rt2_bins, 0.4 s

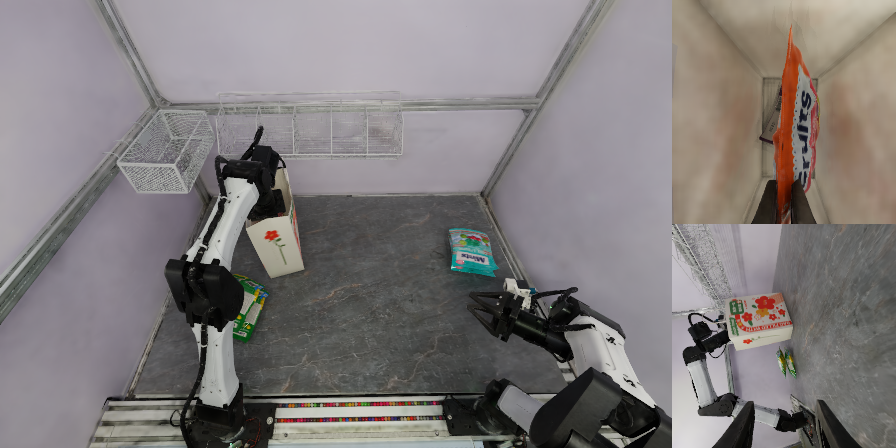R 213 -281 170, 62 74 -27, -22 -17 -96, 45. L 478 247 203, 37 10 -92, 26 -96 0, 9. Camera -47 58 792, 64 -1 -77, -2 -100 0

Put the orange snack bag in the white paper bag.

0 128 128 128 128 128 128 135 128 128 128 128 128 129 166
